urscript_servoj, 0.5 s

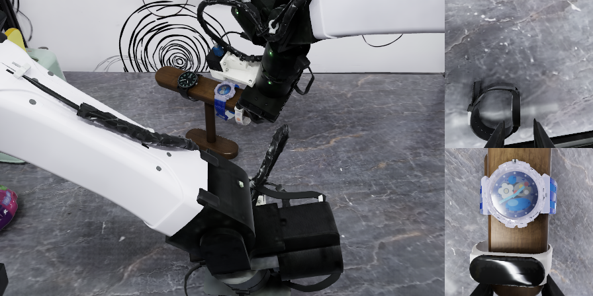R joints 37 104 84 -42 9 -29, 373 -57 146, 46 14 -88, 81 -47 35, 45. L joints -87 103 63 -39 -24 -80, 93 -42 56, 41 -15 -90, -10 -99 12, 29. Camera -198 -20 541, 76 5 -65, 5 -100 -2
servoj([0.6407, 1.8224, 1.4591, -0.7312, 0.1611, -0.5096]) # right
rq_move(131) # right
servoj([-1.5135, 1.8063, 1.1023, -0.6723, -0.4172, -1.3944]) # left
rq_move(174) # left

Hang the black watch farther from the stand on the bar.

rq_move(147) # right
servoj([-1.4800, 1.8481, 1.0545, -0.5713, -0.3962, -1.3555]) # left
rq_move(173) # left
